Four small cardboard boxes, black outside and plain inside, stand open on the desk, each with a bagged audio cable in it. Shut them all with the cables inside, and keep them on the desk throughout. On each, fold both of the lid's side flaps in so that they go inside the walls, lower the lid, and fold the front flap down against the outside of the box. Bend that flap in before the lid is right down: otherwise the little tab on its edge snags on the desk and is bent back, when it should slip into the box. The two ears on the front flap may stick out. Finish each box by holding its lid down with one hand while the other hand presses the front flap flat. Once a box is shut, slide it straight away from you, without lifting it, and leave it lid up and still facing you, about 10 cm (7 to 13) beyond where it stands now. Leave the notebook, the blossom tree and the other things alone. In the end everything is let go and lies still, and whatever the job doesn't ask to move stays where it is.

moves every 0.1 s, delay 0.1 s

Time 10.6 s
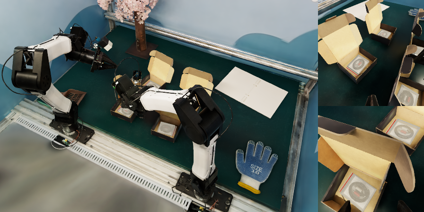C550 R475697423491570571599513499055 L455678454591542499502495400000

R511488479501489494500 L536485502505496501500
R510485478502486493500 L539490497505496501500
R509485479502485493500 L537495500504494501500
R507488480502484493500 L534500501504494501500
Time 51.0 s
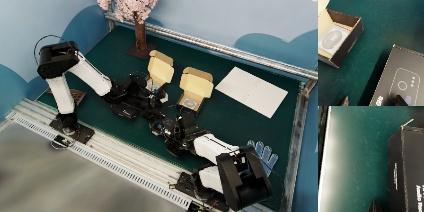C550 R508722383454578542546481587000 L506713416582557499495506400054

R496492519504504501500 L497510497499501503500
R495491521504504500500 L497510497499501503500
R494489521505504501500 L497510497499501503500
R496489520505502501500 L497510496499501503500
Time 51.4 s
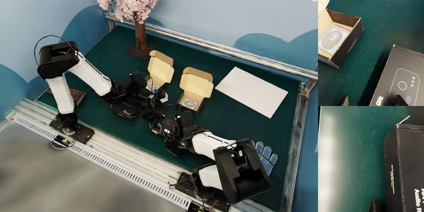C550 R507723385455579542549482585000 L506713416582557499495506400054

R497490519504501501500 L497510497499501503500
R499491518504501500500 L497510497499501503500
R500491517504501500500 L497510497499501503500
R501491515504501500500 L497510497499501503500
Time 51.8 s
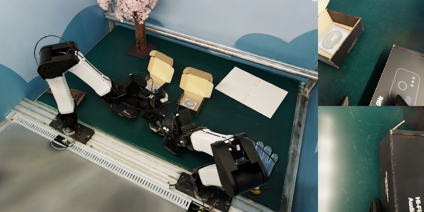C550 R507723387455579542550482585000 L506713416582557499495506400054

R501491514504501500500 L497510497499501503500
R500491513504501500500 L497510497499501503500
R500491513504501500500 L497510497499501503500
R500491513504501500500 L497510497499501503500
R500491513504501500500 L497510497499501503500
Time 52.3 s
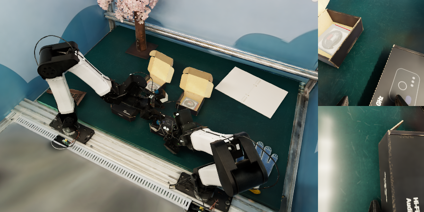C550 R507723387455579542550483585000 L506713416582557499495506400054

R500491513505501500500 L497510497499501503500
R500491513505501500500 L497510497499501503500
R500491513506500500500 L497510497499501503500
R499491512506500501500 L497510497499501503500
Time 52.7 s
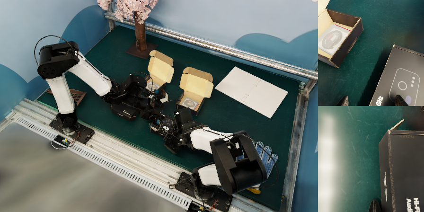C550 R507723387455580540549485586000 L506713416582557499495506400054

R499491512506500501500 L497510497499501503500
R499491512506501500500 L497510497499501503500
R499491512506501500500 L497510497499501503500
R498494502504502499500 L497510497499501503500
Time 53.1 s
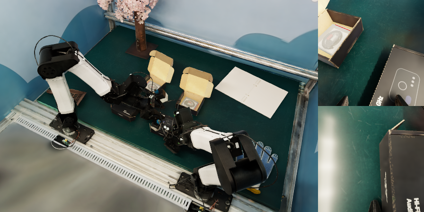C550 R507722387455580540549485586000 L506713416582557499495506400054

R496497492502503498500 L497510497499501503500
R499492484502501498500 L493504496499501505500
R503489475499498500500 L489498495498501508500
R510486472496497501500 L492489499498500507500
R512486470493495502500 L495480503498498506500
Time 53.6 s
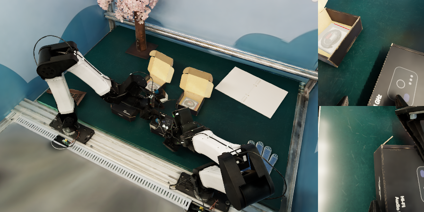C550 R507715386455575548550476583000 L504713415579561497494504400054

R514480478493494505500 L503477512498496502500
R514475485495492508500 L511472520499493499500
R510479486496491509500 L516469523500493495500
R509483489497491510500 L520465528501491493500
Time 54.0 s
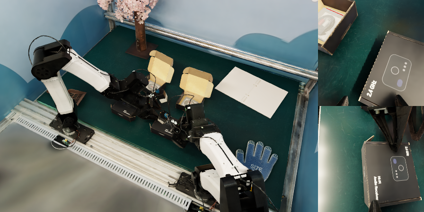C550 R515704388453572552554476581000 L501713415572569496495500400054

R509484493498491511500 L524461529501490491500
R513482501500493512500 L527459530501490490500
R504487498500492510500 L525463526502491490500
R504492500499491510500 L524466527502491491500
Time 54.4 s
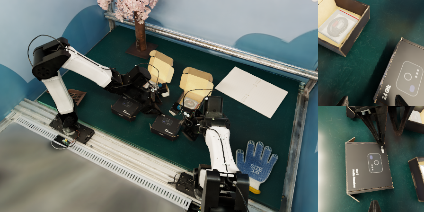C550 R524698393450566556556476579000 L504709420572569499500498400054

R507494502499493511500 L523467528502491491500
R517491511499496512500 L525464532502489491500
R507493505500495510500 L523465528503491490500
R505494506500494511500 L523465528503491490500
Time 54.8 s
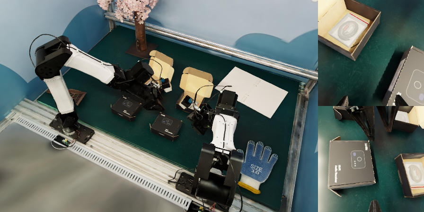C550 R532695399446563557558478579000 L506707424571571501505497400054

R508496508499495512500 L523466529503490490500
R515497513498497513500 L524465532503489490500
R517497516498498514500 L525463533503489490500
R515497516499497514500 L525462534503489490500
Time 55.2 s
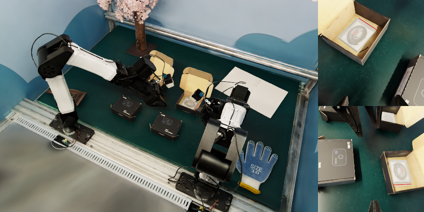C550 R541695406444559558560480578000 L508705428570571503509495401054

R513497514499497515500 L524463533503489490500
R513498515498497515500 L523464533503489490500
R513498516498497516500 L523466533503489491500
R511498515497497516500 L523466533504490490500
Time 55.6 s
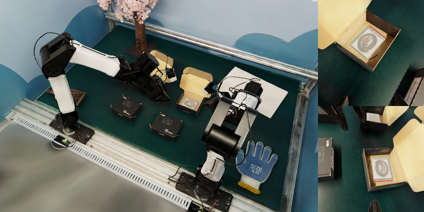C550 R553695416441554560562483577000 L511703433570572506515493401054

R512498516497497516500 L523465534504489490500
R512498516497498517500 L522465534504489490500
R511498515497498517500 L522464533504489490500
R511498515497498517500 L522464534504489490500
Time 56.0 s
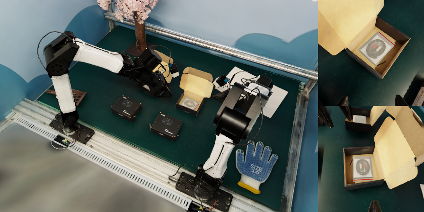C550 R562695424439550561563485576000 L514701437569572508520493402054

R510497514496498518500 L521465534504489490500
R509496513496498518500 L521466533505490491500
R501497505496498517500 L519468529505491491500
R497497502495498516500 L518468527505492490500
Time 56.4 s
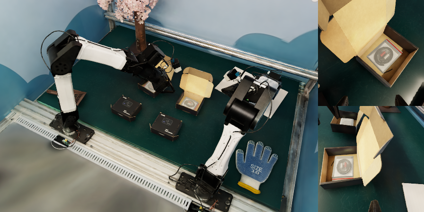C550 R571694432436546562564487576000 L516699441568572511524492403054

R494497500495498515500 L517469526505492490500
R496497502496498515500 L517469527505492490500
R495498500495499515500 L518468527505492490500
R493500498495499515500 L518467526506492490500
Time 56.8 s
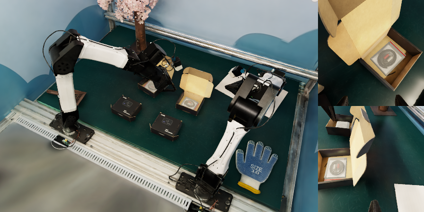C550 R575693436434543562564488576000 L517699443568573512526491404054

R492500497495499514500 L517467525506493489500
R491499497495498513500 L516468524506493489500
R492499498495499513500 L516469524506493490500
R492500497495499513500 L517468524506493490500
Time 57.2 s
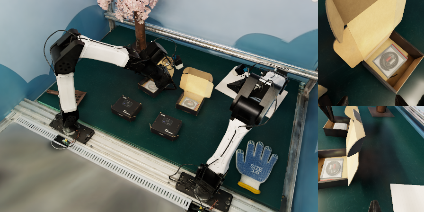C550 R577692438434542562564488576000 L517698444567573513528491404054

R491501496494499514500 L517468524506493489500
R489501494494499513500 L516469523506494489500
R487501493494499513500 L515469522506494489500
R485501492495499513500 L515469521506494489500
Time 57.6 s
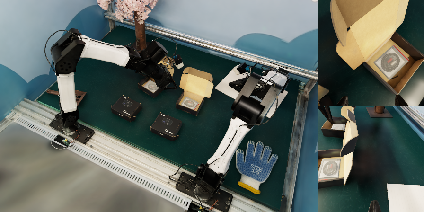C550 R578692439433541562564489576000 L518698445567573513528491405054

R486501492495499512500 L515469520506494489500
R486501492495499512500 L515469520506494489500
R486502492495499512500 L515471519506495490500
R487502493495499511500 L512477514505497491500
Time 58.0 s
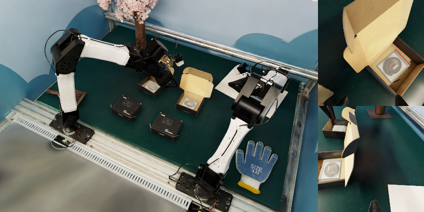C550 R577692438432539562564491576000 L519694448570570517531492405054

R489504493495499509500 L508485508504498494500
R492504495496499506500 L504493503502499497500
R494503497497499503500 L501497500
R497502499
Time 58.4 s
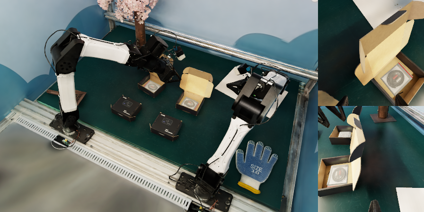C550 R575692437429536560564500577000 L522691451573565520533493406054

L500500498
L500500498
L500500498
L500500498
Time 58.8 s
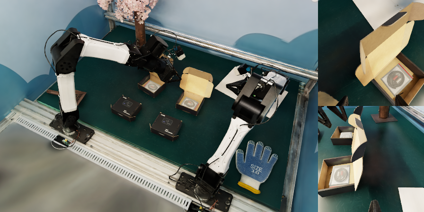C550 R575693436428536560564500577000 L522691451573565521533493406054

L499500498
hold
R498507508501501498500 L506505502500500499500
R496514515502502497500 L513510506501499497500
R487522521502502497500 L520522509501499497500
R481525526502501497500 L525535510
R487515523502501496500 L519530508
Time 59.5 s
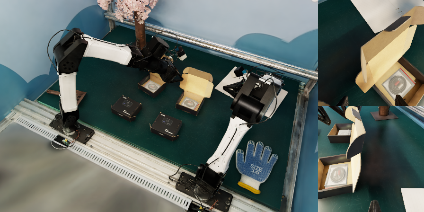C550 R569701440428536559564501577000 L526698453573564521533493406054

R489510522502502496500 L518524506
R489510521501502497500 L520516506501500499500
R488512515500502497500 L521514506
R487509513500501497500 L519517505
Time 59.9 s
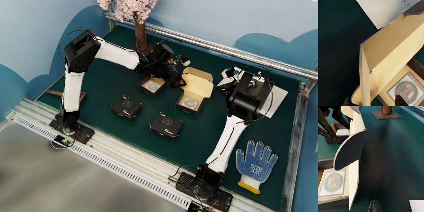C550 R564704444427536559563502577000 L531702455574564522534493406054

R489502501501501497500 L507513496499499501500
R491495490501502497500 L499506489
R491489485501502496500 L495499482
R491478487503503494500 L491497477
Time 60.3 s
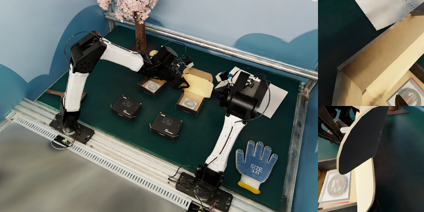C550 R558709440426536556563508578000 L533706453573565521534493406054

R492473497506503493500 L490494478
R489476502506503493500 L493490481
R487483508505502494500 L497491486
R486487510504501495500 L498495489
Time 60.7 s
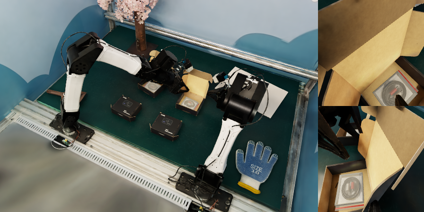C550 R554705437427536557563505577000 L532704446573565521533493406054

R491487509504501495500 L498499491
R495487507504501495500 L498499493
R498488504503501495500 L499499493
R499488503503501495500 L502499492
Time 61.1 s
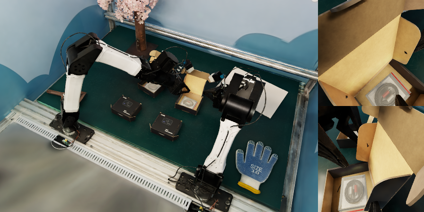C550 R552705438427536557563505577000 L532703445573565523535493407054

R513487496503502496500 L504499491500501501500
R526486489502503496500 L506498490
R525485490502502496500 L506498490
R533478497502506495500 L505500492
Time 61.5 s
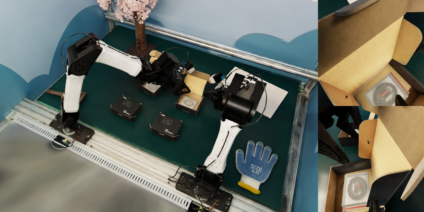C550 R557705435428538558565507576000 L533702443573564523535494407054

R534475504501509495500 L502502495499502501500
R531465510500511495500 L496503497499502501500
R530456515500514495500 L490501498499503502500
R528446520500515494500 L485500498498503502500
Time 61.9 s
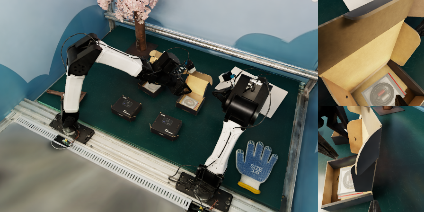C550 R563701436432539562570510571000 L534702443573564523535494406054

R522451517502513493500 L486501496498504502500
R517450520503514493500 L481498498499503502500
R512451522502515493500 L478496500500503502500
R510446526503516493500 L473495500500503502500
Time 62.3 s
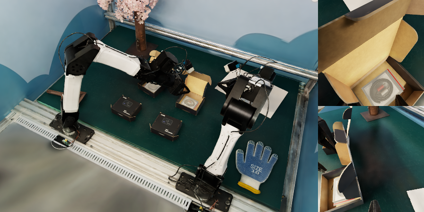C550 R567690440441542569579510561000 L529701443574564521533493406054

R508452524504513492500 L478496500500503502500
R498454527506511492500 L481495499501504503500
R490457529506511492500 L482496497501505503500
R482456532506511493500 L479496496502506504500
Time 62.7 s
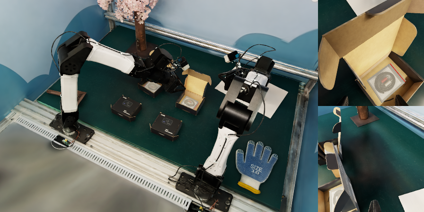C550 R565684446446545571582510556000 L526698444574564521532494405054

R488458527508509493500 L481498497501506504500
R487461527509508493500 L482495497502507504500
R484465528510507493500 L482494496503509504500
R480468529510506493500 L481493495503510505500
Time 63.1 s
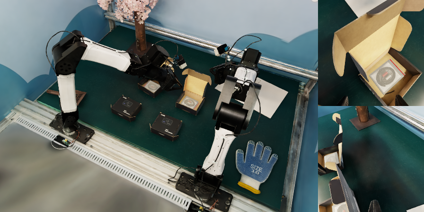C550 R556682451449547572584510553000 L523695444574564519528496404054

R480468527511505494500 L482494494503509504500
R486470525511505495500 L483495494503509504500
R494472524510506495500 L484496494502509504500
R496474522510506495500 L484498494502509505500
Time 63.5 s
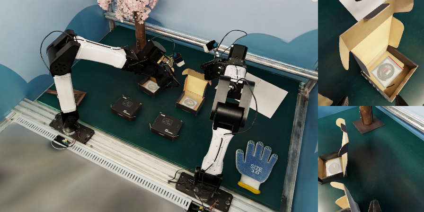C550 R547681456449547572583508555000 L520691443575564516521500402054

R497476521510505496500 L485498495502508504500
R497478520509505496500 L488498495502507504500
R501479519509505496500 L490498495501506503500
R503483517508505496500 L491497496501505502500
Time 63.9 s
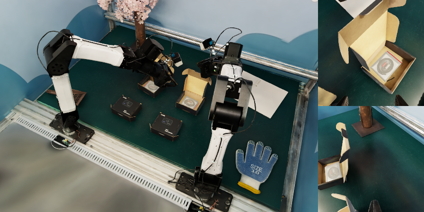C550 R544680458450547572584506554000 L517691443574566514516503401054

R503484517508504497500 L493494498501505501500
R503486516508504497500 L493492499501504500500
R502487516508503497500 L494491499501504500500
R503485515508503497500 L495491498501503500500
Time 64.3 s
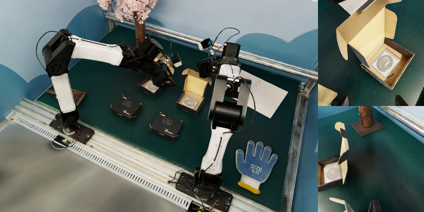C550 R543682459449547572584506554000 L516690443573567513514504401054

R504484514508503497500 L496492498501503500500
R505482513508504497500 L497493498
R505481513508504497500 L497493498
R505481512508504497500 L498492499
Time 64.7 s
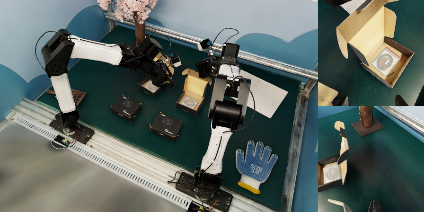C550 R543682460449547572584507554000 L516690443573567513513504401054

R505481512508504497500 L498492499
R504482511507503497500 L498493499
R504484508506502498500 L499495500
R502487506505501498500 L500498500
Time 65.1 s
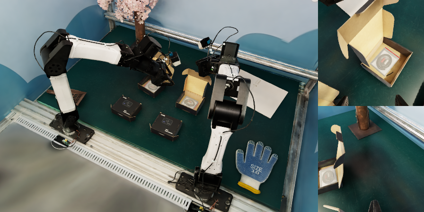C550 R543679462452545576585502552000 L515688443574567512512505401054

R501493502
R500497500
R500498499
R499498498
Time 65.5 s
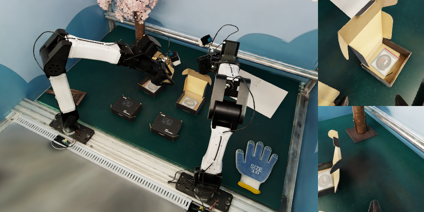C550 R544678463453544577586500552000 L515688442574566511511505401054

R499498498
R499498498
R499498498
R499499498
R499499498
R499499498
R499499498
R499499499
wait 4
R491508488497492499500
R482515477495484498500
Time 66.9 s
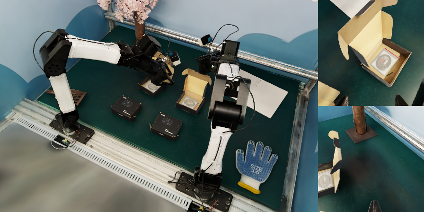C550 R544678463453544577585500552000 L515688443574566511511505401054

R483514479496485498500
R482516474495483498500
R481518470495481497500
R480520466495480496500
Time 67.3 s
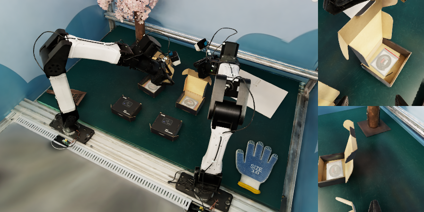C550 R539682456444549567577500564000 L515688443574566511511505401054

R481520465495480496500
R487515476496487499500
R493510488496494501500
R500497506500503505500
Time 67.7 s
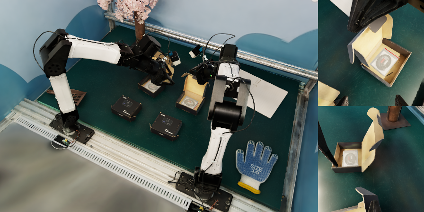C550 R536684450438552558567498574000 L515688443574566511511505401054

R505487520503509508500
R506486520503509508500
R508492518501510505500
R511499515499511503500
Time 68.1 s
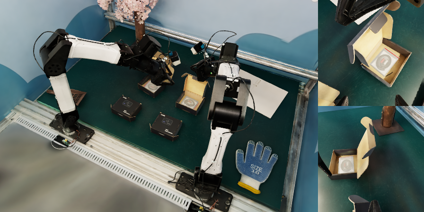C550 R537680454439547564572499569000 L515688443574567511511505401054

R518505503499501501500
R524509491499491500500
R533510485501484500500
R541514485502482500500
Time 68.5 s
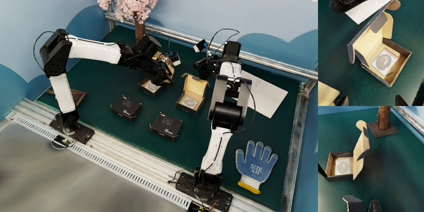C550 R543677455439546564570495571000 L515688443574567511511505401054

R537528492500485500500
R530538499500489501500
R516535499499493502500
R508541499498496503500
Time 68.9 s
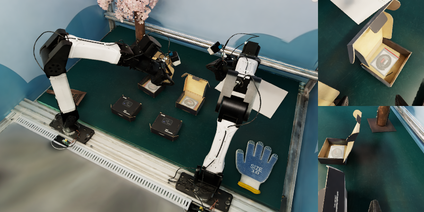C550 R555684455434546560563489577000 L515688443574567511511505401054

R504545499497498503500
R504546499497500504500
R500543491494501504500
R497534483494501503500
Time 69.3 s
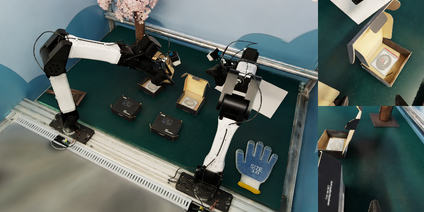C550 R554691454434546559562489578000 L515688443574567511511505401054

R492520474496502500500
R489506468498503496500
R486496466501504491500
R487494469503504488500
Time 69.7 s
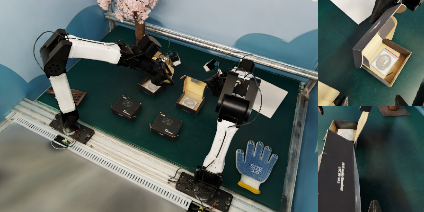C550 R550695444436549559563491577000 L515688443574567511511505401054

R485506470502504487500
R484518470500504488500
R487529472498504489500 L503501501500500499500
R489533476498504489500 L507501501501501498500
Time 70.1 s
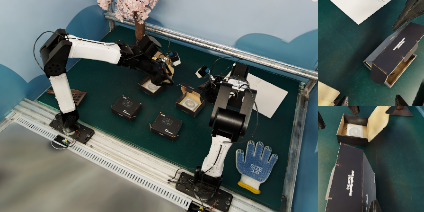C550 R543696433443555561562479576000 L515688443574566512511505401054

R493534482498504491500 L519508504
R495534486497504492500 L530515507501503498500
R500525493498503495500 L526513505501503498500
R498515492498503497500 L527517503500503498500
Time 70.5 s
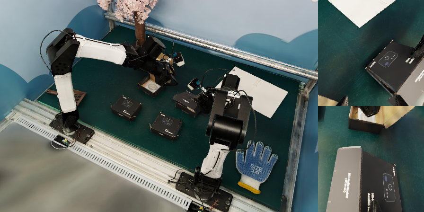C550 R539705427449561561561475576000 L522694446574566511511505401054

R495507488498503499500 L528517502501504498500
R493505485497503500500 L528514502501504497500
R487506478498502501500 L524518500500503498500
R483508472 L519519497500503499500
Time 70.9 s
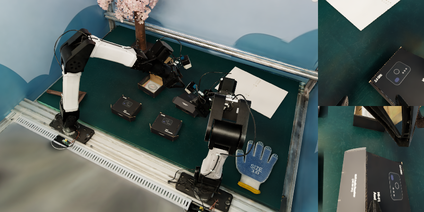C550 R537704423450560562561473575000 L529700449574566511511505401054

R483523472498502501500 L518519495500503499500
R486533479499501500500 L516519495500503499500
R496540492 L511519494
R501541500498501501500 L509517494
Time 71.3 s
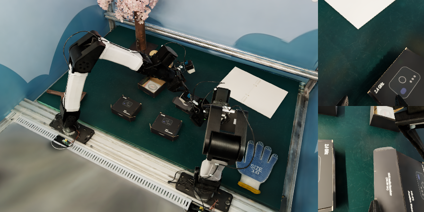C550 R531711414449560561559473576000 L533707449574566510510505401054

R508531511497502501500 L506512494
R511521515496502501500 L504510493
R513510519 L502513493
R516504523 L501518493
